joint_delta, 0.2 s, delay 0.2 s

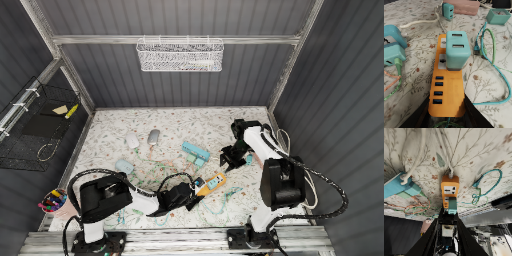R joints 6 96 74 -75 -22 61, 260 -212 126, -17 37 -91, -84 -54 -6, 35. L joints -68 111 41 34 -8 -6, 189 -99 16, 43 -68 -60, -85 -53 0, 48. Camera -124 -63 885, 63 -1 -78, -2 -100 0

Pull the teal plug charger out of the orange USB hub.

R524495451518473535501 L500500500500500500456
